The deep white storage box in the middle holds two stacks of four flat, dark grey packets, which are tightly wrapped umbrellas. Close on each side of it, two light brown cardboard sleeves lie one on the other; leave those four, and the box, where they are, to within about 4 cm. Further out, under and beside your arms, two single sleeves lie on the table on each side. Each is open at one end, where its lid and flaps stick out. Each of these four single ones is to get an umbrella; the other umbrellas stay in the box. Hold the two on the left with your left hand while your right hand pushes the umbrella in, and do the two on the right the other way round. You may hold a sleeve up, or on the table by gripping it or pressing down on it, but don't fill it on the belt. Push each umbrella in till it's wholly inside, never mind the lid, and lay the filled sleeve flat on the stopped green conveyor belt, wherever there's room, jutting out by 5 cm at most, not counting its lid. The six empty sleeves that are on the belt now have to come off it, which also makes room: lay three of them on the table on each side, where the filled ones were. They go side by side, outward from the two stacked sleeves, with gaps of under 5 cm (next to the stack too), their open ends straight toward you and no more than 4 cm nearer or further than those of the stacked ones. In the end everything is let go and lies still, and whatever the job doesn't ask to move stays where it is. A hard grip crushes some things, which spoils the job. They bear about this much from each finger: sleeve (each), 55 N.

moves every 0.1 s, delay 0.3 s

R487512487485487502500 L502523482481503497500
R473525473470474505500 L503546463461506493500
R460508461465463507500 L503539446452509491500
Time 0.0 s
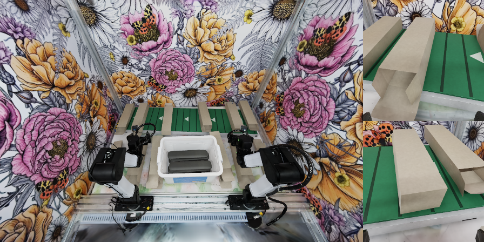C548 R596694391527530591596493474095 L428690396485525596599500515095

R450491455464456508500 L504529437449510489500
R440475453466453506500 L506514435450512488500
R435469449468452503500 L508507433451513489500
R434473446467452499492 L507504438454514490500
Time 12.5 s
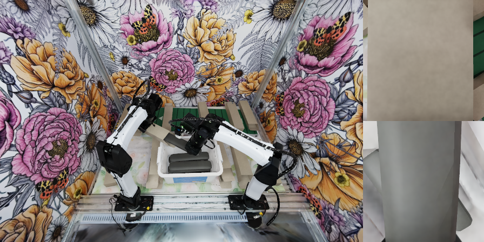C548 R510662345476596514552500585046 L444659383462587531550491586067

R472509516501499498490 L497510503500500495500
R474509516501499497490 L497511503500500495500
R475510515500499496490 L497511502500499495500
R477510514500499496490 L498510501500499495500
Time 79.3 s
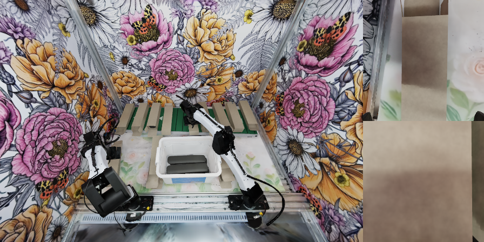C548 R520701423510590543599487505070 L392689353482590539598513517094

R496498502501498502519
R496498502501498502519
R497498502500498501513
R498499500
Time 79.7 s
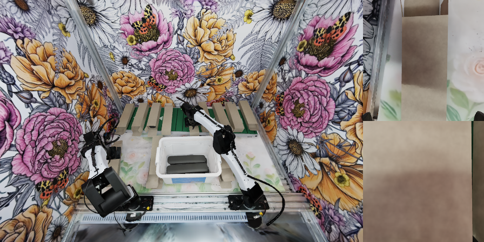C548 R521705424510590543599487505075 L392689353482590539598513517094

R499499499
R499500498
R499502497
R500504497
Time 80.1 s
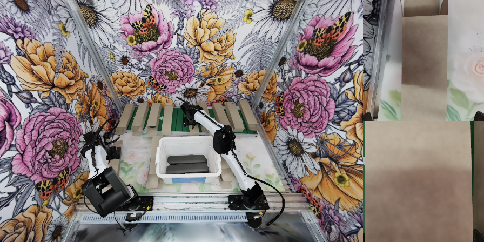C548 R520704425509589545599488505088 L392689353482590539598513517094

R500505498
R500504499
R500504500
R500504500
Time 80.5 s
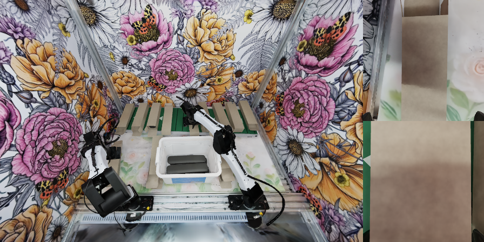C548 R520703424508589544599488506088 L392689353482590539598513517094

R501506500
R501506500
R501505500
R501504500
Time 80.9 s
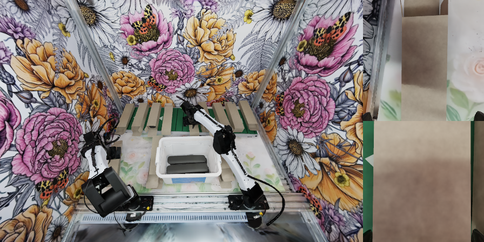C548 R520703424508589544599488506088 L392689353482590539598512517094

hold
hold
hold
R502490492498500499500
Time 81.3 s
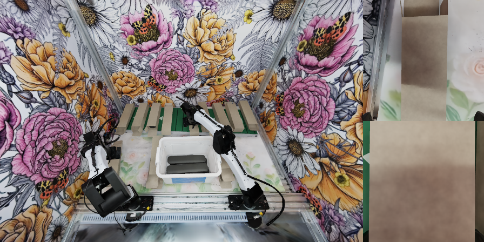C548 R520704424508590544599488506088 L392689353482590539598512517094

R503479484497500498500
R500465482498499499500
R494451483500498500500
R489441478502490503500
R484443469501483505500
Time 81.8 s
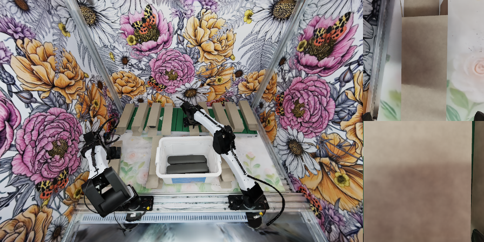C548 R521703422510591540599486507088 L392689353482590539598512517094

R490455444494472502492
R490444439497465504492
R494436429497460505484
R495434424497457506485
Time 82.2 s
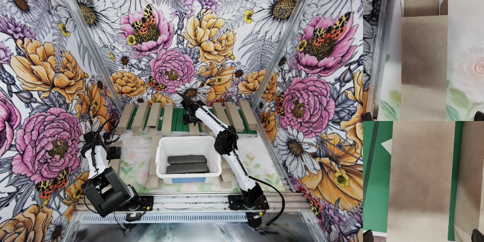C548 R520691414505592538597487519085 L392689353482590539598512517094

R495445420497454505490
R497459415495453503500
R499475411494451501500
R500482411494450500500
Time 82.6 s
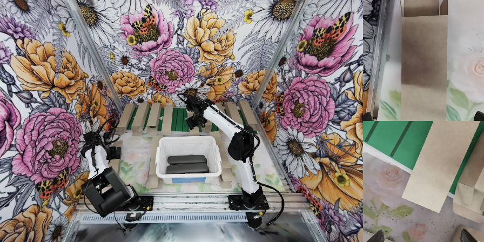C548 R521675395490594533586492550067 L392689353482590539598512517094

R501492410495450500500
R502498410495451500500
R504506412495453499500
R506510416496455499500
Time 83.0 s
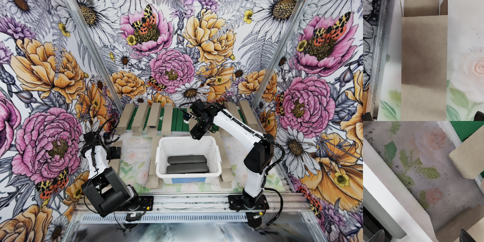C548 R521668367477596517550496586066 L392689353482590539598512517094

R507509434497465499500
R508507450498475499500
R505501471500485500500
R504498482500492501500
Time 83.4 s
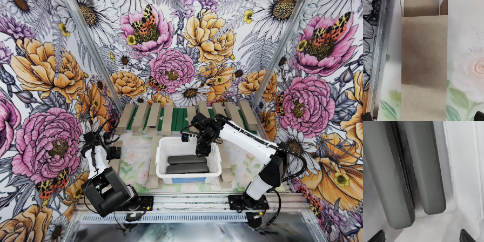C548 R523673342477597501508501600066 L392689353482590539598512517094

R503496489500496502500
R503495491500497502500
R503495491500498502500
R503495492500498502500
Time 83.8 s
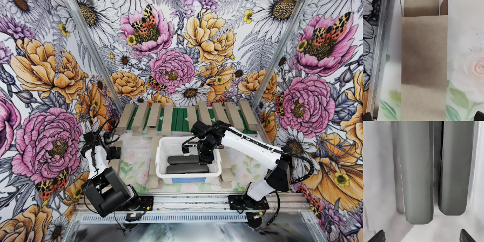C548 R524674337479598499498501600066 L392689353482590539598512517094

R502495493
R501497495
R500500496
R500501497
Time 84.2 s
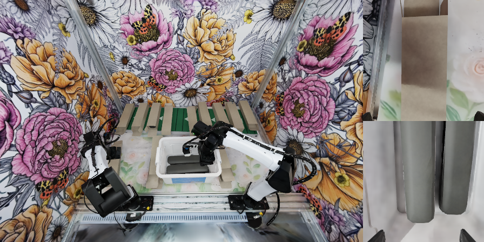C548 R524673336477597500496499600066 L392689353482590539598512517094

R500501498
hold
hold
hold
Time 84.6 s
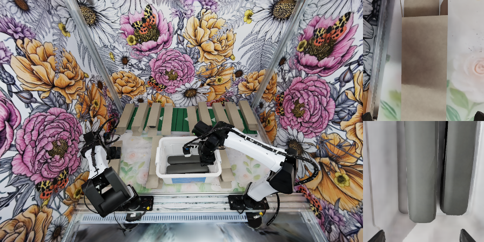C548 R524673335476597499495500600066 L392689353482590539598512517094

R493508503501500505500 L500506495501501501500
R485515505502500510500 L499511490503502501500
R482526505502500512500 L499519482503502502500
R480530508504500513500 L498524480503503502500
R483533508504501510500 L497527485503503503500
R486534508503501508500 L495529491502503503500
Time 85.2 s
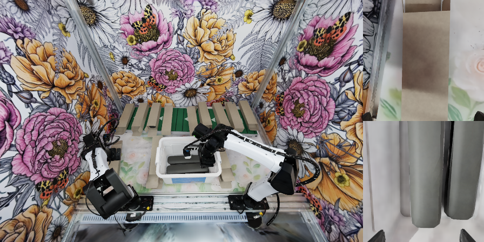C548 R524679334474597497495502600066 L392692349481589540597512519094

R490532508503501505500 L495532497501503502500
R493531507503501503500 L494533500501502502500
R495526506502502501500 L496532501500502501500
R497523505 L499528499499502500500
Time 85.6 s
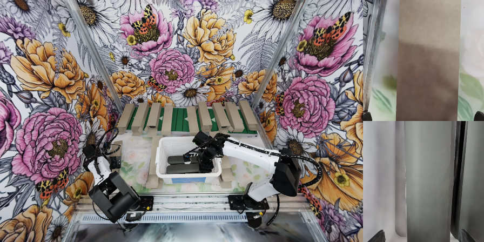C548 R523692333471596496494502600066 L392701343480589541597513519094

R497515505501502500500 L499518500499502500500
R498509504 L500511500499501500500
R496503506501502500495 L500505501499501500494
R497502505501502500495 L500503501499501500494
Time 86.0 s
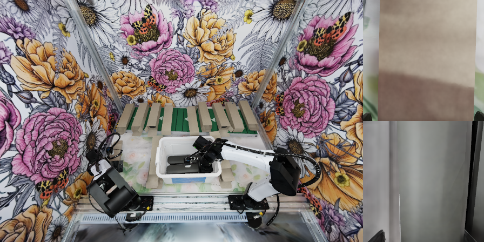C548 R524699333470595497494502600066 L392711342481590539598512518094

R497502505 L501503500499501499490
R497502505 L501504500499501499493
R498502505 L501504500
R498502505 L501504500
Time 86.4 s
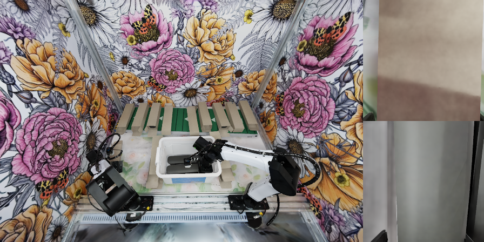C548 R523699333470595497494501600062 L391711343481590540597513518086

R497502505500502500492 L501503500499501500494
R498502504500502500492 L501502500499501500494
R498501504500501500484 L501501500500501500487
R499500502500501500484 L501501500500501500487
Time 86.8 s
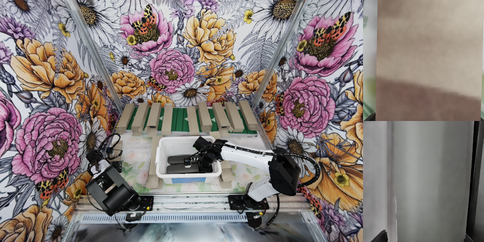C548 R523699333470595497494501600060 L391711343481590539598513518082

R499499502500500500484 L501501500500501500487
R499499501500500500484 L501501500500500500487
R499499501500500500492 L501501500500500500494
R499499501500500500492 L501501500500500500494
